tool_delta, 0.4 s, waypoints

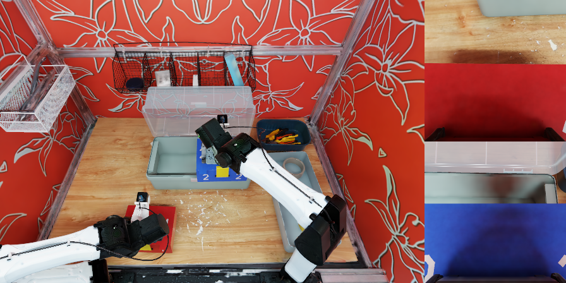R 27 621 482, -1 74 67, 100 -1 2, 80. L -226 777 299, -4 79 62, 100 5 0, 80. Camera 877, -1 76 64, 100 1 0

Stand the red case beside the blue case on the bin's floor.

R500500500500500500487 L524507483497507496487
